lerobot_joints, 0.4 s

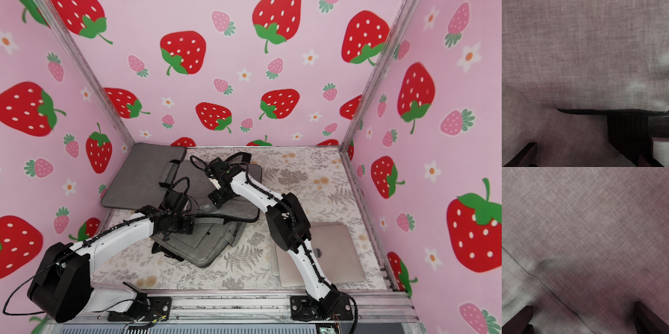R joints 42 129 113 -54 0 -1, 393 39 80, 26 23 -94, 67 -74 0, 89. L joints -26 82 48 -38 -9 -18, 277 201 60, 34 0 -94, -11 -99 -4, 71. Camera -92 -88 879, 63 1 -78, 0 -100 -2
{"right_j1.pos": 41.9, "right_j2.pos": 129.3, "right_j3.pos": 113.3, "right_j4.pos": -54.0, "right_j5.pos": 0.0, "right_j6.pos": -0.9, "right_grip.pos": 97, "left_j1.pos": -25.7, "left_j2.pos": 82.2, "left_j3.pos": 48.4, "left_j4.pos": -38.2, "left_j5.pos": -8.9, "left_j6.pos": -18.0, "left_grip.pos": 77}

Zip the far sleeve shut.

{"right_j1.pos": 42.4, "right_j2.pos": 129.1, "right_j3.pos": 111.7, "right_j4.pos": -51.8, "right_j5.pos": 0.4, "right_j6.pos": -0.5, "right_grip.pos": 98, "left_j1.pos": -25.8, "left_j2.pos": 82.7, "left_j3.pos": 48.8, "left_j4.pos": -34.8, "left_j5.pos": -9.2, "left_j6.pos": -19.0, "left_grip.pos": 77}
